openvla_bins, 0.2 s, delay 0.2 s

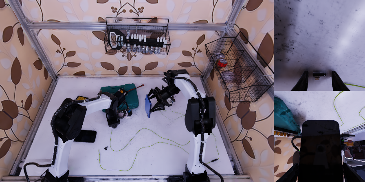R 69 74 872, -76 56 33, 27 74 -62, 71. L -140 200 981, -2 65 76, 33 72 -61, 37. Camera 895, 1 -64 -77

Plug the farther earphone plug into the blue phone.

128 128 128 128 128 128 137 128 128 128 129 128 128 21
